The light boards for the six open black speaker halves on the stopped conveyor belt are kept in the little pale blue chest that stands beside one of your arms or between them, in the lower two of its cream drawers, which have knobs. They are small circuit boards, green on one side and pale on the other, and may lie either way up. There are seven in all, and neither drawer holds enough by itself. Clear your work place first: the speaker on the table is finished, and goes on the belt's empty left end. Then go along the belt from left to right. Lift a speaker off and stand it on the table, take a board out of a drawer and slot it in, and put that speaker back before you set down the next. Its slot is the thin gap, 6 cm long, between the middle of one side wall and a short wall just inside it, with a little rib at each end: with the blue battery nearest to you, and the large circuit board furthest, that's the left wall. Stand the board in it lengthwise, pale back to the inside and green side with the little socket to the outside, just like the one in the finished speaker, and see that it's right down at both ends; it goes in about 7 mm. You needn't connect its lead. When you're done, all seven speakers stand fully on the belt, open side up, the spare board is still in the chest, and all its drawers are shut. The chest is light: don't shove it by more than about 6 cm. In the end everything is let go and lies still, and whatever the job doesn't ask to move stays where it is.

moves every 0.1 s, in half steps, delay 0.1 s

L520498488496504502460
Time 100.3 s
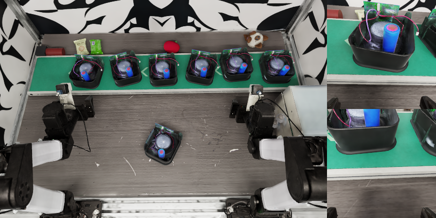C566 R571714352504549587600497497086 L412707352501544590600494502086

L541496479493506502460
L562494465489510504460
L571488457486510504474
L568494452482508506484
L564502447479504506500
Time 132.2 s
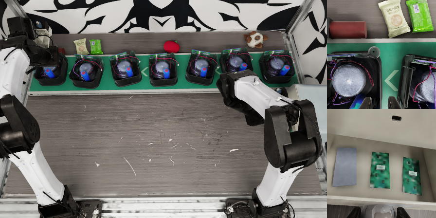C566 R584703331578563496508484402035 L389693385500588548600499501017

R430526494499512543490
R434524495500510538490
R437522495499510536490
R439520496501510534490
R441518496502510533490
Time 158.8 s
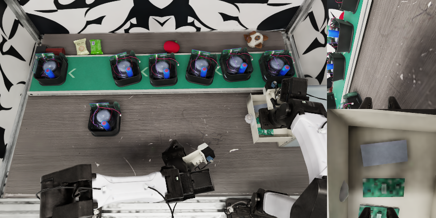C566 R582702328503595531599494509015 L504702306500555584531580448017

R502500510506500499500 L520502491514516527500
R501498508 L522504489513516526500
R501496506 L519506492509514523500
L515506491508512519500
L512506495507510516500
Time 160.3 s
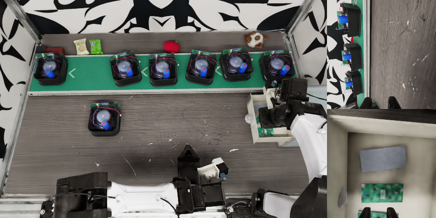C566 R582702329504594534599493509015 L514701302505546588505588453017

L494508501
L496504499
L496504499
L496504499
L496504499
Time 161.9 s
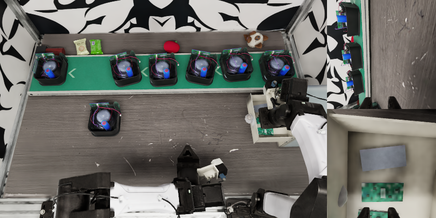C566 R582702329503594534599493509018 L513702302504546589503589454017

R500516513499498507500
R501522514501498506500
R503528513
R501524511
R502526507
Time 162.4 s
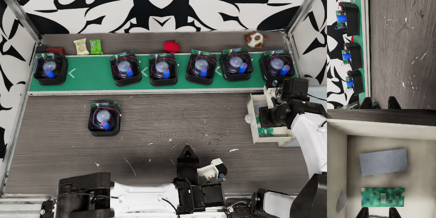C566 R582703330501594535600496508019 L513702302504546589503589454017

R502528507
R503528505
R502528504
R502526504
R502522504
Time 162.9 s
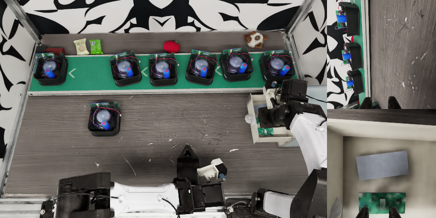C566 R582705331501594535600496508019 L513702302504546589503589454017

R500520503
R500516503
R502516501
R500516500
R500516500
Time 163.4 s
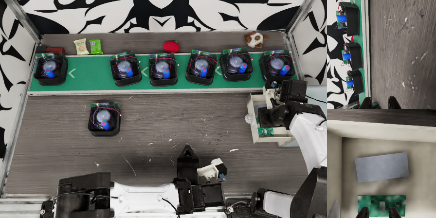C566 R582706331501594535600496508019 L513702302504546589503589454017

R500514500
R500508500
hold
hold
hold
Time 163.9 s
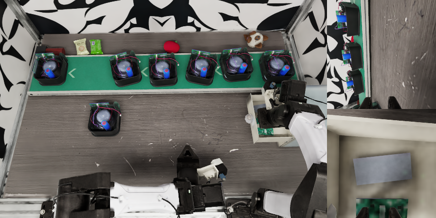C566 R582708331500594534599496510019 L513702302504546589503589454017

hold
hold
R501502498499500502486
R501500498499500502486
R500500500500500500494
hold
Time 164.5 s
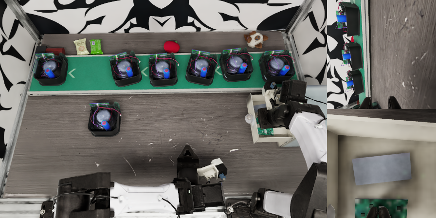C566 R583708331500594534599497509001 L513702302504546589503589454017

hold
R498500499500500500505
R500498500500502500516
R501496498500502500516
R503494500500504500509
R504492498
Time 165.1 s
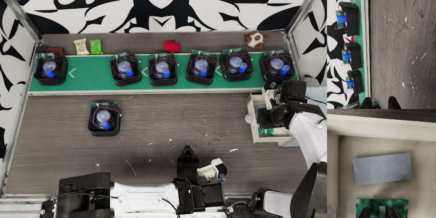C566 R583708331500594534600497509016 L513702302504546589503589454017

R503490500
R503488500500506500500
R503490500
R503492503
R505494504
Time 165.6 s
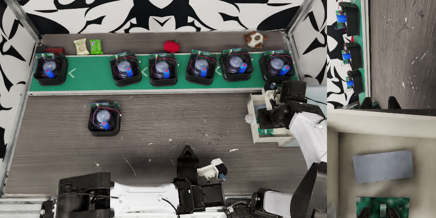C566 R582708331500594533600497509016 L513702302504546589503589454017

R505498504
R505500504
R505502504
R503502503
R503502503
R503502503
R503500503
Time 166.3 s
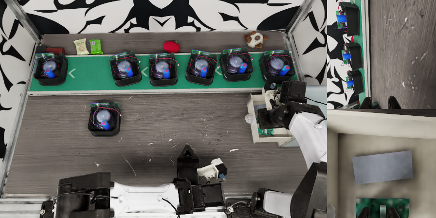C566 R583709331500594534600497509016 L513702302504546589503589454017

R504500501
hold
hold
R503500500500502497489
R503500500498500499489
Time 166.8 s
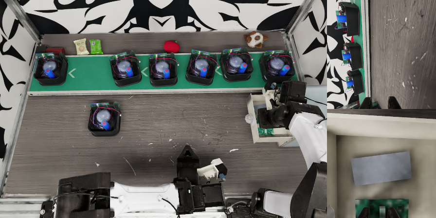C566 R583709331500594534600497507013 L513702302504546589503589454017

R501500498498500499495
hold
hold
hold
R497488497500500500506 L522496508504504498500
R495474496 L544492516508510496500
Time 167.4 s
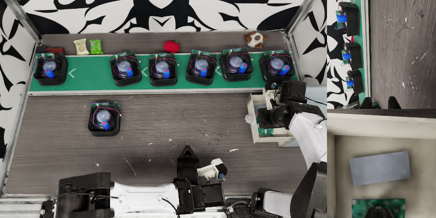C566 R583709331501594534600497507005 L513702302504546589503589454017

R492458494 L571488524514516493500
R491442492 L592486529519520490500
R489430494 L602480537523520488500
R490442497 L579478533519514490500
R482444493501496498500 L582466536520512485500
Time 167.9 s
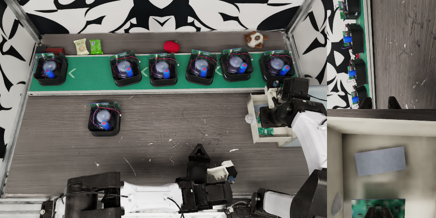C566 R583703330501594533600496506005 L524704304515540590498591460017

R476444491498496499500 L590458538521514484500
R471434494497494497500 L604458541524518481500
R480444496 L581466533520514485500
R469450493494494498500 L580466532518514484500
R460460488488492495500 L582464529517516483500
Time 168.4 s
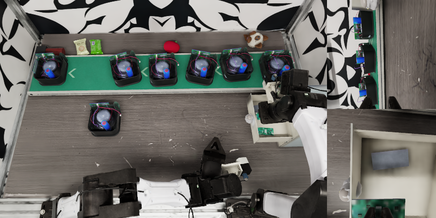C566 R579695330501595531599496509005 L537702310525530592497595470017

R452460492488488495500 L584464530517518483500
R459470493485490496500 L575468528515516484500
R472480490485494496500 L563470524513514485500
R478484489488496495500 L556472520510512485500
R479484491491496495500 L547472518510512485500
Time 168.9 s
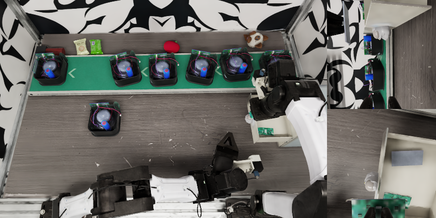C566 R571689329502597524598494517005 L549700313533521592498598478017

R482484493493496496500 L541476516509510486500
R484484497494498498500 L537478515507508488500
R485484496494498498500 L536480516506508487500
R484484497 L534480515506508487500
R484484497496496499500 L533480517506508487500
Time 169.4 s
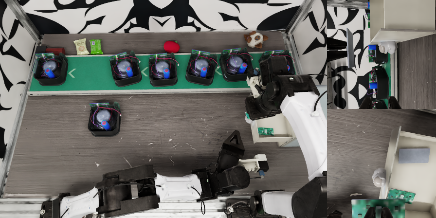C566 R567688329503598520598493520005 L554698315537517591499598482017

R488486498 L527482514505506488500
R493488499 L522484511503504487500
R496490499 L518484510502504488500
R497490500 L516484508502504488500
R496490502 L516486508502504488500
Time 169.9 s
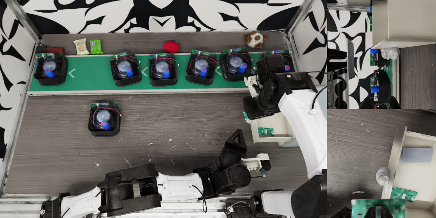C566 R566688329503598518598493521005 L555698315539516591499599483017

R496490502 L515486510502504488500
R496492502 L514488509502502488500
R497496500 L508492506501502493500
L504496501
hold
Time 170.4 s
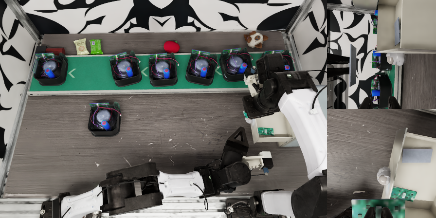C566 R566686329503598518597493522005 L557696317540513591504599484017

hold
hold
hold
L499490502500498500507
L496478505500498500507
L495458509500498500505
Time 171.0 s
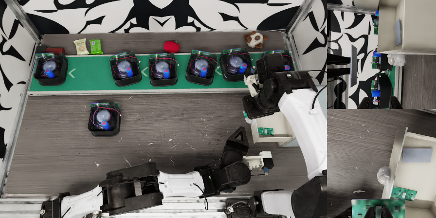C566 R566686329503598518597493522005 L557696317541513590505599484021

L494440513500496497500
L496434517
L498428519
L499434520499498494500
L502444520
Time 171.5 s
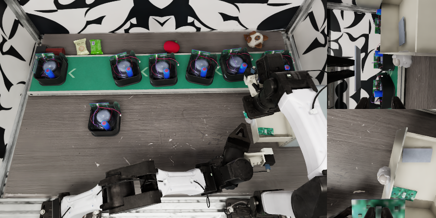C566 R566686329503598518597493522005 L558694319539514591504599483024

L504454521
L503462518
L503470518
L503478515
L504486514
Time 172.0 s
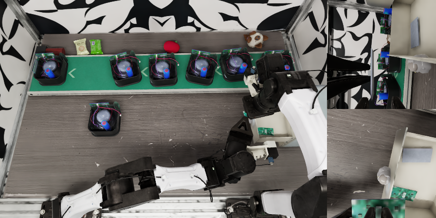C566 R566686329503598518597493522005 L559689323539513591506598484024

L506492515
L504498511
L502504507
L499512504501500506500
L499512502499500507500
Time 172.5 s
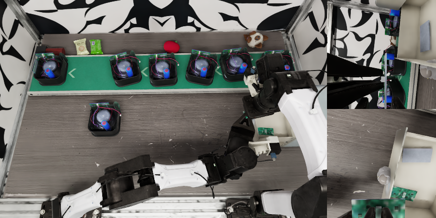C566 R566686329503598518597493522005 L560686325539511591509598484024

L499510502
L499504502
hold
hold
hold
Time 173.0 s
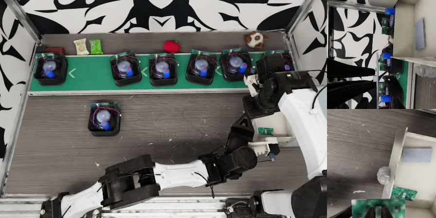C566 R566686329503598518597493522005 L560688325539513591505599484024

hold
L500498500501500498476
L500498500501500498476
L500498500501500498492
hold
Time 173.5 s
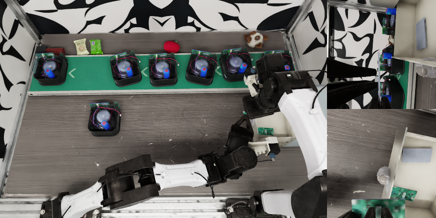C566 R566686329503598518597493521005 L560688325539513591506599484001

hold
hold
hold
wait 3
R500500500500500500514
R500500500500500500512
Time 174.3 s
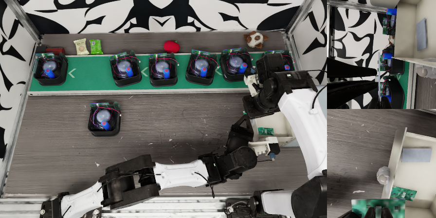C566 R566686329503598518597493521007 L560688325539512591506599484001

R500500500500500500507
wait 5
R500490497
R498482496
R498466493 L477498499494496495500
R498456490 L456496500489490491500
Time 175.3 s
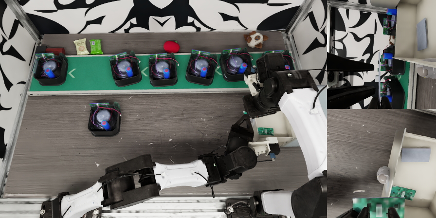C566 R566685329503598519597493522017 L560688325539512591506599484001

R500460487 L430486500484484485500
R501470486 L415452503482478475500
R500480484 L411426507483474470500
R500488487 L407422509483472468500
R500492490 L403440508481470469500
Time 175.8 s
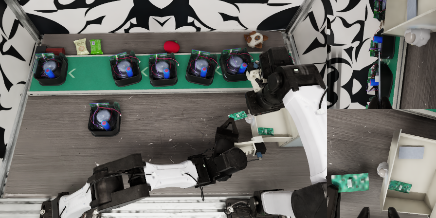C566 R565678328503598519597493522017 L547691325533521592512596474001

R501496493 L401462504481470476500
R501496496 L399470503479470478500
R500496497 L395470502479470478500
R501496498 L398468502481472479500
R501496498 L395464502481470479500
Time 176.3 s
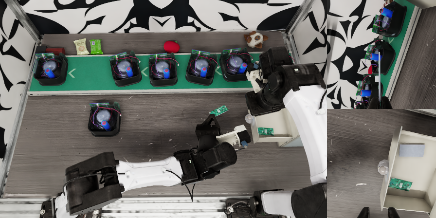C566 R565678327503598518597493522017 L531686325522529593530589465001

R501496498 L393466501479470478500
R500496500 L395472499480470481500
R500496500 L392478499480470481500
R500496500 L391484501477472481500
L399488500478476482500
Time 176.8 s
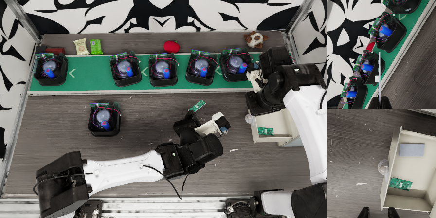C566 R565678327503598518597493521017 L513682327510539592548578461001

L399492503477474481500
L401494504477474481500
L411498502477476484500
L408500502477476484500
L405502502477476481500
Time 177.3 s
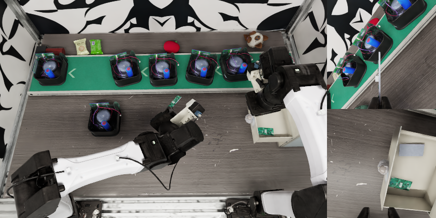C566 R565678327503598518597493521017 L496682330501550586564566461001

L413502502477480484500
L411500502478478482500
L411500502477478481500
L416502498477480484500
L412504497477480484500
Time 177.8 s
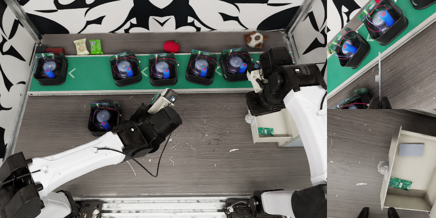C566 R565678327503598518597493521017 L480684333495562579578552464001

L411506495476480483500
L411510492476482485500
L411508492474482484500
L412510490474482484500
L414510489474482484500
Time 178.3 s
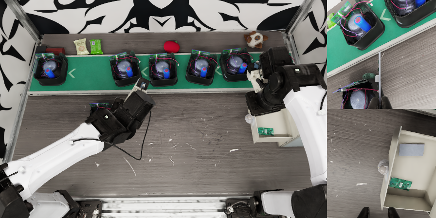C566 R565678327503598518597493521017 L463686336491573568588538471001

L412514485474482484500
L414518482474484481500
L421518477476484483500
L425522472476484483500
L428526464477486481500
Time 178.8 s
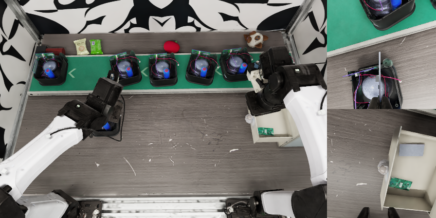C566 R565678327503598518597493521017 L445690337490582556596523482001

L432526463477486481500
L431528461477486481500
L438524465480488481500
L445524466481490482500
L464514468485496487500
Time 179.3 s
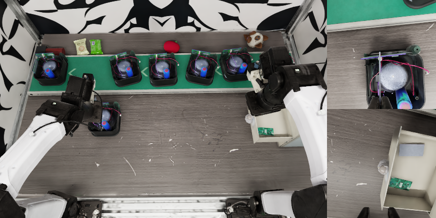C566 R565678327503598518597493521017 L429697334494590543600509496001

L479514472488500490500
L485514475491500492500
L482518475491500495500
L485514480493500496500
L487510487
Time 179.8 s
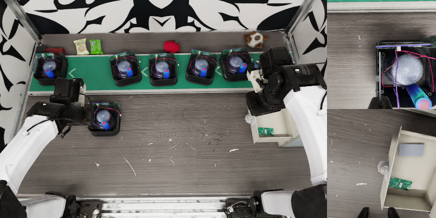C566 R565678327503598518597493521017 L423701331497593537600502502001

L492506491497502497500
L495508491
L498512490
L499516489
L499516489496504502500
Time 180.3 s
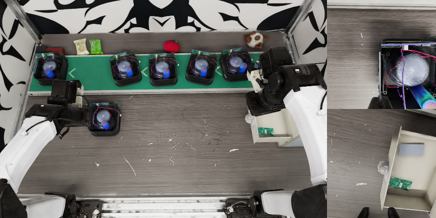C566 R565678327503598518597493521017 L422703331498593536600500503001

L498510493
L498504493
L498502493
L498502490
L498502490
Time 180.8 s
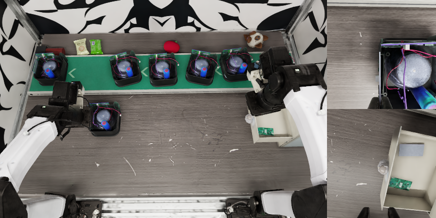C566 R565678327503598518597493521017 L422704331499593537600500503001

L498502490
L498502490
L498502490
L498502490
L499500492
L499500494
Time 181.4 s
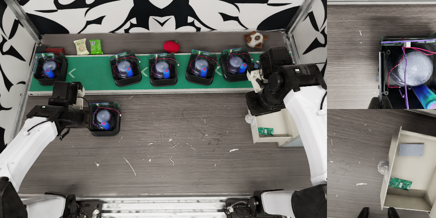C566 R565678327503598518597493521017 L422705330498594535600501501001

hold
hold
L502496501
L500496503
L500496503
L500496503
L500496503
L500496503
L500496503
L500496503
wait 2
L502500501
L502502501
L502506501
L502510501
L502514501501500498500
L502518501
L502516501
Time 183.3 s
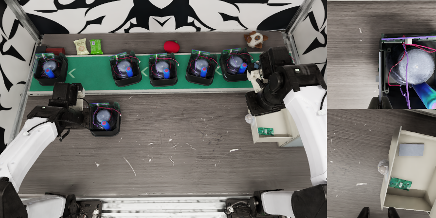C566 R565678327503598518597493521017 L422706329498594535600501501001

L500516503
L500512503
L500512503
L500510503
L499510502
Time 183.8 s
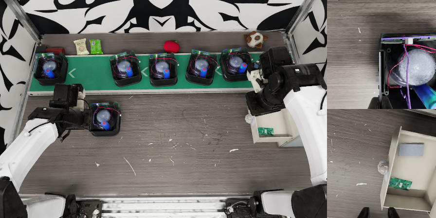C566 R565678327503598518597493521017 L422707329499594535600501501001

L500510500
L500510500
L500510500
L500508500
L500506500
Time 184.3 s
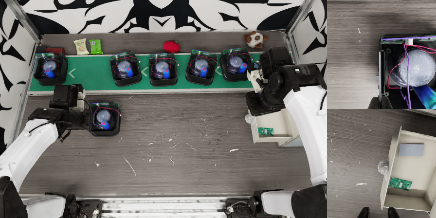C566 R565678327503598518597493521017 L422707330499593536600501501000

L500506500
L498504499
L498504499
L500504497
L500504497
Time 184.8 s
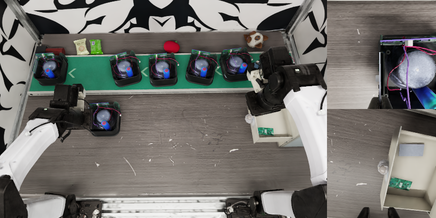C566 R565678327503598518597493521017 L422707330499593536600500501001

L500502497
L500502497
L500502497
L500502497
L500502497
L500502497
L500502497
hold
L500502497
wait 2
L503500497
L503500497
L507498498
L510496498
L511496496501500498500
L511496496
L510496498
L510496498
L508498496
L510498498
